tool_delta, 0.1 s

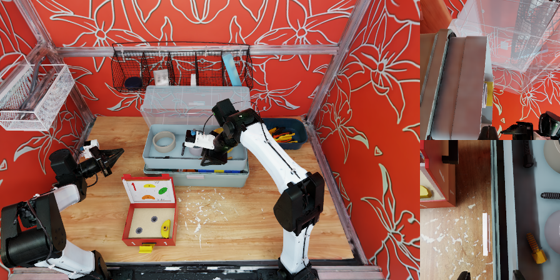R -26 648 462, -57 82 5, 6 -2 100, 31. L -339 677 518, 72 9 69, 7 -100 6, 0. Camera 877, -1 76 64, 100 1 0

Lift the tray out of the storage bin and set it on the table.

R506526514501500499499 L500500500500500500501
